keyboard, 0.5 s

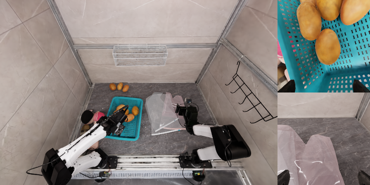R 357 757 504, 13 32 94, 99 -5 -12, 92. L -172 745 330, -17 88 44, 85 36 -39, 79. Camera 879, 0 76 65, 100 1 0

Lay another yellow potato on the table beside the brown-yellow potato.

L> a3 f49 w15
